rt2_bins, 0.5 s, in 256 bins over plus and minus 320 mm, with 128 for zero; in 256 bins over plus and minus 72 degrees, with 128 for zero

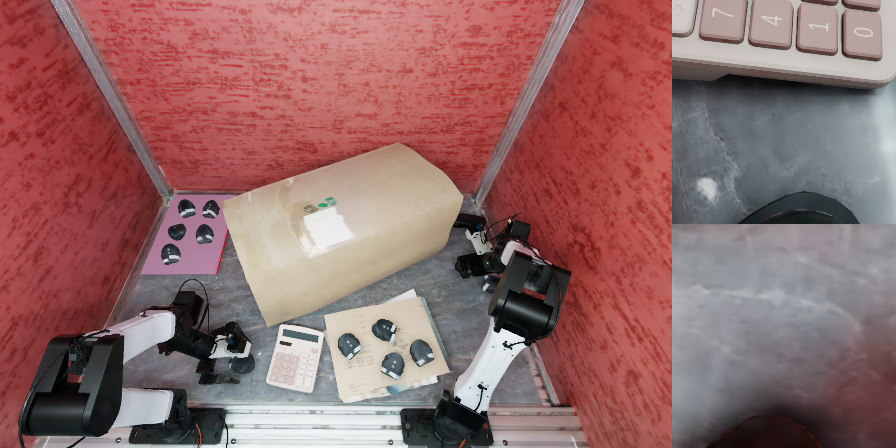R 429 -473 24, 48 12 -87, 25 -97 1, 90. L 138 188 21, -9 -69 -72, -99 13 0, 89. Camera -122 -45 878, 64 -1 -77, 0 -100 1

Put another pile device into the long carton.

0 128 128 128 128 128 127 0 128 128 128 128 129 128 1
